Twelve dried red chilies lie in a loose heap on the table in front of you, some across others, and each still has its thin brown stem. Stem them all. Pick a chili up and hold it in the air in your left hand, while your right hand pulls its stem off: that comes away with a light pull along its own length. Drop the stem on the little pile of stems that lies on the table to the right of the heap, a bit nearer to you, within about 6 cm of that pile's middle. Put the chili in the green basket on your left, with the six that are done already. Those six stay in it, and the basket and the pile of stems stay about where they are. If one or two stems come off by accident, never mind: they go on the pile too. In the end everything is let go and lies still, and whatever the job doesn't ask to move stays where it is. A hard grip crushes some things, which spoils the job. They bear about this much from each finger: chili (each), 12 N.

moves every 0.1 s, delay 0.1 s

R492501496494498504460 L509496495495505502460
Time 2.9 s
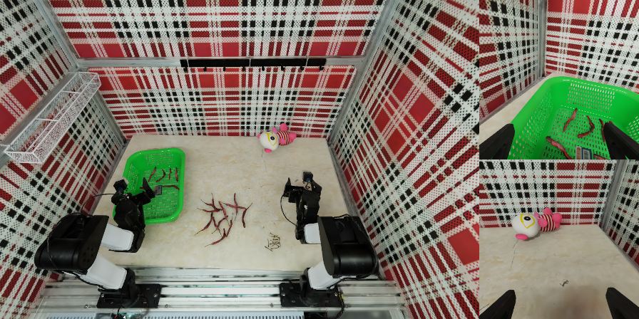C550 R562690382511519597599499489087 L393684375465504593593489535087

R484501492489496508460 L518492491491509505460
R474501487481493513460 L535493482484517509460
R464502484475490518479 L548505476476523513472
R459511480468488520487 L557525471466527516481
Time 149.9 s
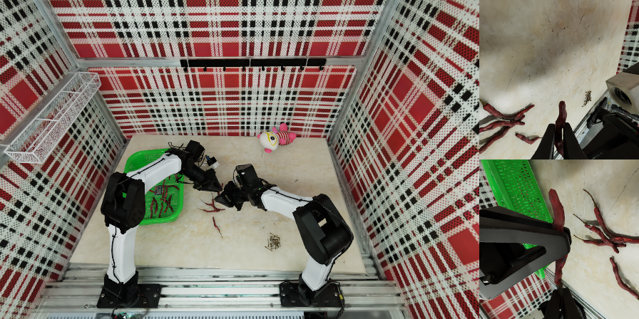C550 R475693360418556515550581469002 L480697374569571486570429486007

R499498493
R499497489
R499496486
R507492485 L501498501
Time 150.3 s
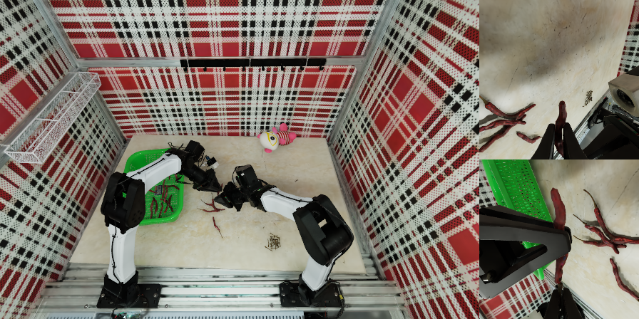C550 R475693360419556516550581470002 L480697373568572486570430487007

R516489485 L501498502
R530487484498498499500 L492493502501499502500
R541488481499495497500 L483488503501498504500
R555498474500491493500 L465482505502497509500
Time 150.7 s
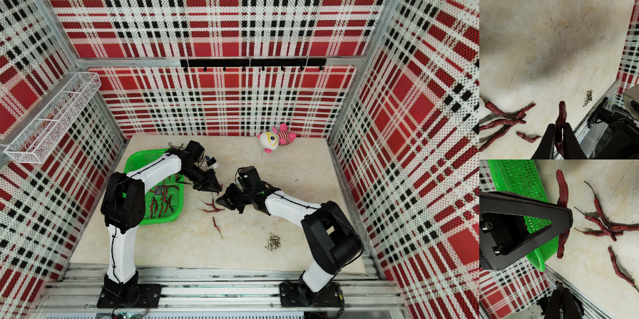C550 R479689356419556517550582472002 L479697373568572486571430487007

R562508465500487489500 L450477508503496513500
R566520455500484486500 L432479509504495518500
R567527449500482485500 L421484506503495522500
R567530445499480484500 L413493503501495525500
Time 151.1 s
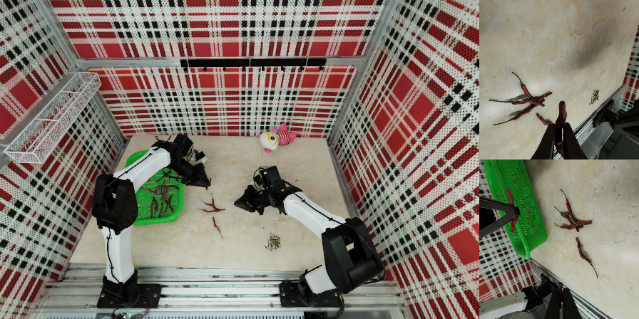C550 R498689351423563515560578479002 L465690377561579493578438489007

R567529443500479485500 L409499502500495527500
R562528445500479486500 L408503501500496528500
R559528444500479487500 L408503500501496528500
R548530449499481488500 L413512501501497527500
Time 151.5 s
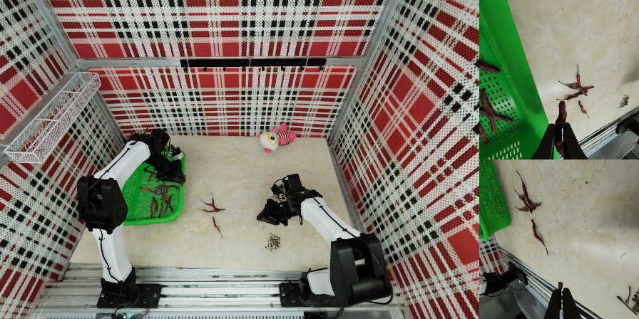C550 R519697340433574507573567491002 L438690380542591499591458495007

R541532454499482489500 L418522502502497527500
R529532461499485491500 L437538500500499521500
R522530468499487493500 L454551499499500515500
R514524476498491496500 L472550502500501509500
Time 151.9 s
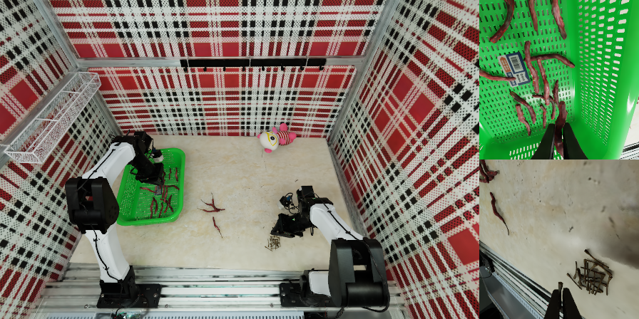C550 R531707330441581501581559504002 L416697380521598501598479499007

R510519482498494499500 L483547506502501505500
R506512487497497500500 L488539508502501504500
R503507489496499501500 L491535507501501503500
R500503490496499501500 L492526505
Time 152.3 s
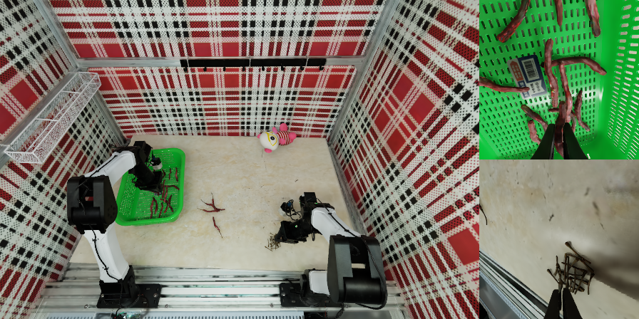C550 R534712327444583499582556510002 L412707380517598503598483498007

R500502489495500501500 L493521502498500502500
R500502488494500501500 L493517500497500502500
R500502488494501501500 L493516498496499502500
R500502488494501501500 L493516497495499502500
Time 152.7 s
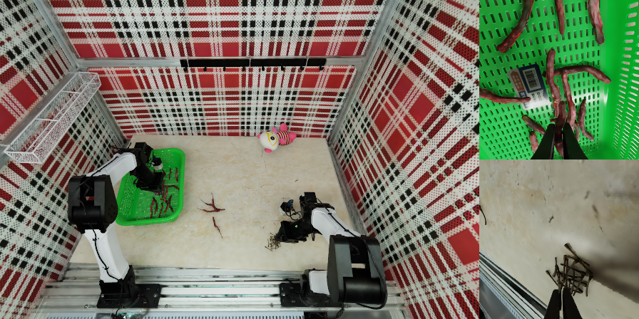C550 R534712328444583499582555511002 L412709381517598506598483497007

R499501490495501501500 L493516496495499502500
R499500493496500501500 L494513496495499502500
R499499497 L497507497497500501500
L499501499
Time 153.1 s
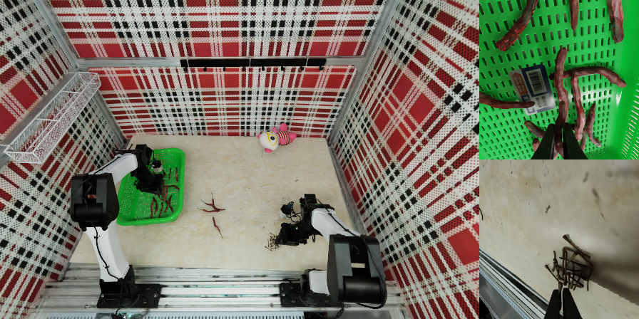C550 R535713325444583496582556508002 L410713381516599502599484498007

hold
R499498502
R499499502
R499499502
R499499502
R499499502
R500499502
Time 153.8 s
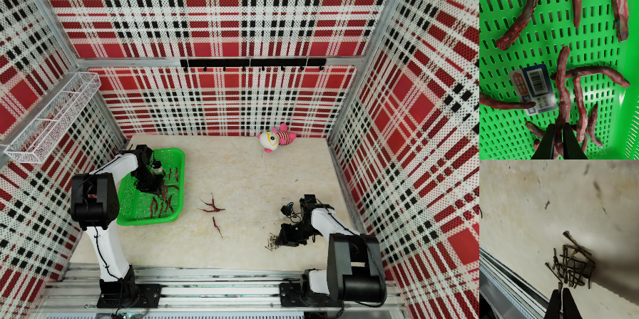C550 R534713324444582494582557507002 L410714381515599501599485498007

R500499502
R500499502
R500499502
R500499502
R500499502501500500525 L500500500500500500512
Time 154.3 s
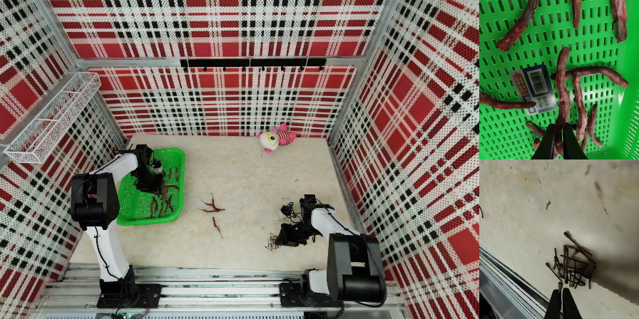C550 R534713324444582494582557507002 L410713381515599502599485498007

R500499502501500500525 L500500500500500500512
R500499502501500500515 L500500500500500500509
R500499502
hold
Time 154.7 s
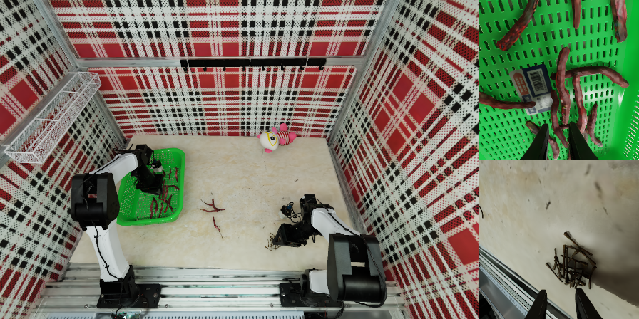C550 R534713324444582494582557507026 L410713381515599501599485498019

hold
R500493502501501501500 L501490500500497500500
R499486502501503502500 L501479499500494500500
R496476505501504503500 L504460498500490500500
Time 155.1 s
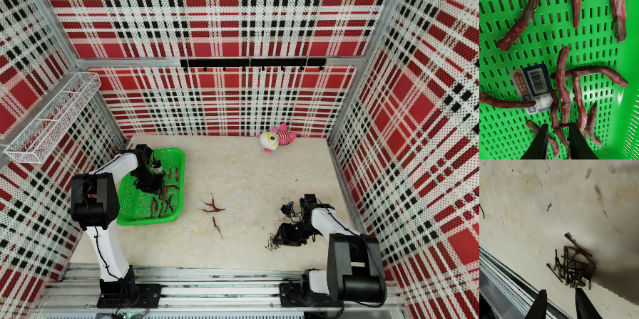C550 R534712325443582496582557508026 L410713381515599501599485498019

R493470507499506504500 L506445496500486500500
R485468514497508505500 L522433486500481500500
R479468520495509506500 L537427476500478501500
R471473527495510507500 L558445462499476501500
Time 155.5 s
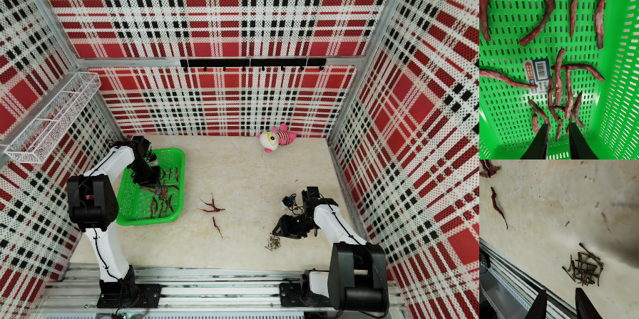C550 R532703331440580503580559507026 L412700381515599503598485511019

R467478534494511507500 L570466455498474500500
R468485536494512507500 L572488451497472500500
R469487539495512507500 L570501451497469500500
R473488537497512506500 L568505457499467501500
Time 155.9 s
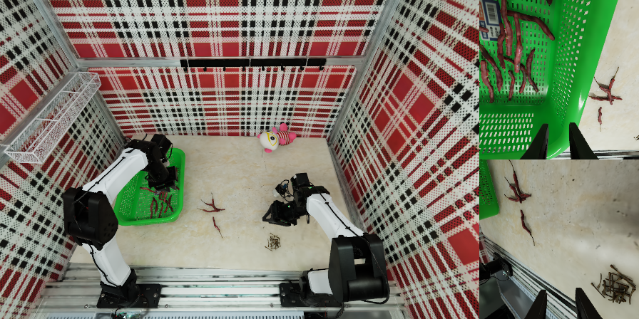C550 R523695341436576505576565500026 L435689367514599503595485528019

R475489535498511506500 L568503462502466501500
R478491530499510505500 L565508467503466500500
R481493527499508504500 L562515469503466500500
R485494522499506503500 L551525474503468500500
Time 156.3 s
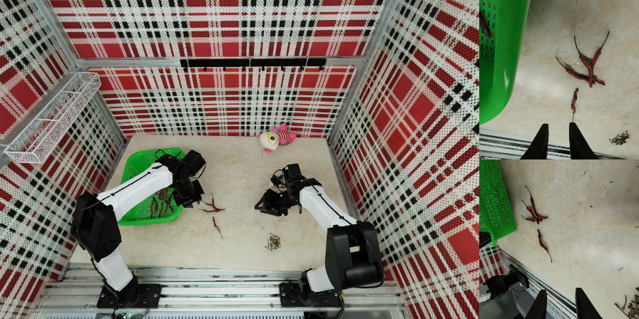C550 R516692350432573509573568492026 L459693353511599503586489550019

R487495519499505503500 L543533479503470500500
R491498512499504502500 L531539486502476501500
R494500507 L523539491502482501500
R496501504 L516530496503488500500
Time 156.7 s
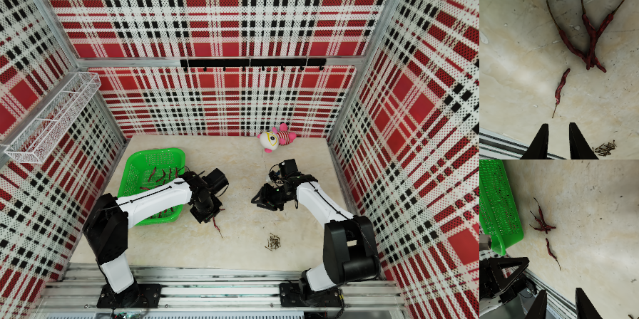C550 R514690355431571512570570488026 L473702344510599505573490567019

R496502504 L513523498504493499500
R496502504 L507514499503495500500
R496502504 L503509499503497500500
R497501503 L500506499502498501500
